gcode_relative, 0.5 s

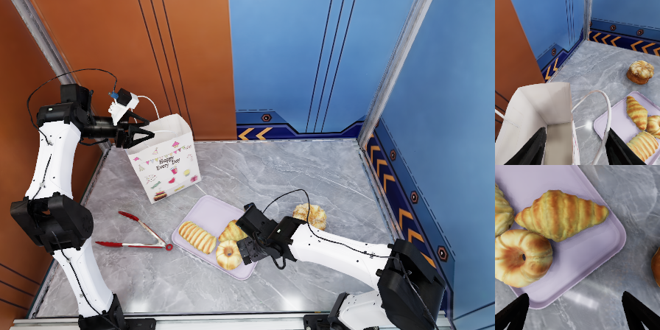R 212 -89 99, 40 16 -90, 41 -91 2, 94. L 463 233 344, 40 -81 -42, -90 -43 -3, 55. Camera -141 -59 863, 66 0 -75, -2 -100 -1

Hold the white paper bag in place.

T1 G91 G1 X-20.8 Y43.5 Z-20.2 A-0.3 B-3.1 C-3.9 S94.4
T2 G91 G1 X0.0 Y2.5 Z-0.2 A0.1 B-0.2 C0.5 S53.9
